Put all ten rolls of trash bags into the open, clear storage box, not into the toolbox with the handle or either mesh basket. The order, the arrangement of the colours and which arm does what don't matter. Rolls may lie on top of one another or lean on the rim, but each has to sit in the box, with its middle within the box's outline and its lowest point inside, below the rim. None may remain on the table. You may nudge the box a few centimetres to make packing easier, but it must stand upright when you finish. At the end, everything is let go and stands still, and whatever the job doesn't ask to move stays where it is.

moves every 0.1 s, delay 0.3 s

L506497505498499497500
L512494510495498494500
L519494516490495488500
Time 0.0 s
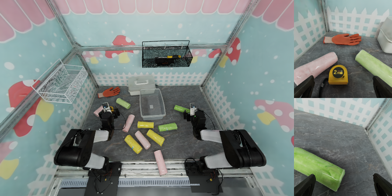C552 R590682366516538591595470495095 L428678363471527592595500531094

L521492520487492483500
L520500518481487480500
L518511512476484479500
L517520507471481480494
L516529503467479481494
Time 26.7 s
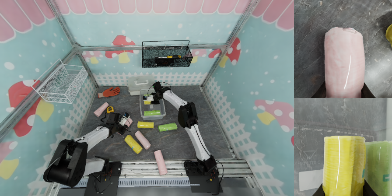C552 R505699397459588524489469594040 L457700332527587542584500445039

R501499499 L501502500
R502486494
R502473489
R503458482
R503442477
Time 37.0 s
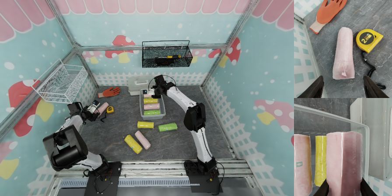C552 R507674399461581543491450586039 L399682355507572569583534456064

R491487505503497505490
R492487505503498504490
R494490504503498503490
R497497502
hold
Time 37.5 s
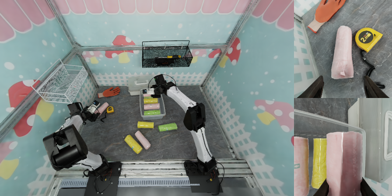C552 R505671400458579544490448585039 L399683355507573568583533456064

R501502500
R501503500
R501503500
R501503500
R501502499
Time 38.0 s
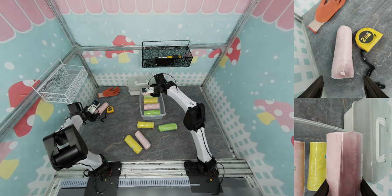C552 R504669401455577545490446583039 L399683355507573568584533456064

R501502499
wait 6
R500498500
R500497501
R500498500
R502494507 L501508509500501500500
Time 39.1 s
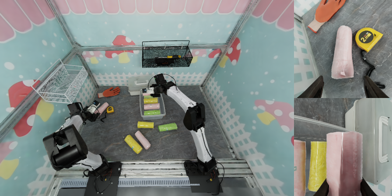C552 R504670400455578544490446584039 L399683355507573568584533456064

R503490513502500501490 L501517518500503500500
R503500516 L501526527500505500500
R503514513 L503530532501506501500
R501534508 L505524532502505502500
R497545507 L505518530503504502500
R496547506 L503511524504502502500
R496542508 L501508520503501502500
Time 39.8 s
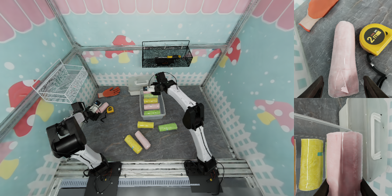C552 R505670405456576547491444582039 L397693362510574566583530453064

R495529508 L501507512
R496520507 L502508508
R496510505502499502515 L502509504
R496506504501499502515 L503512503
R497505502500499501514 L504513501
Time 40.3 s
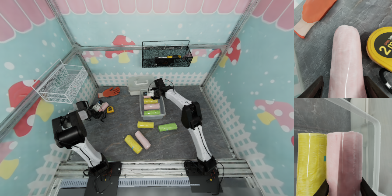C552 R505686406457578545490446584039 L397698369511573567581533451064

R498506501 L505513500
R499494491 L506512497498499500460
R499482482 L506513496498499499460
R500465476 L506511495497499499460
R500443473 L507511494497499499463
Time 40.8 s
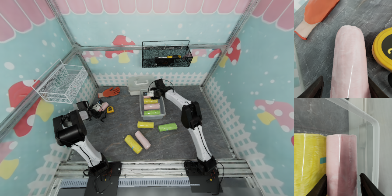C552 R505686407456576547490444582052 L396699371511571569580535452056

R507428469498499501500 L507503494497499499463
R511423462496499501500 L507496494497499499463
R523428447491497501500 L515480494498500499490
R534437433486496500500 L523466493498502498490
R545461419480494499508 L546451493502507498490
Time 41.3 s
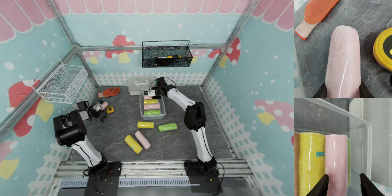C552 R507679402457578545490446584052 L396700371510571570580536452038

R554485413476494498508 L562442495506511498490
R558512412472494498514 L577445494508515496490
R555526414471493499510 L585454491507518494490
R550532416472493501516 L587463488505520492490
R547533418474493503511 L588466488503522491490
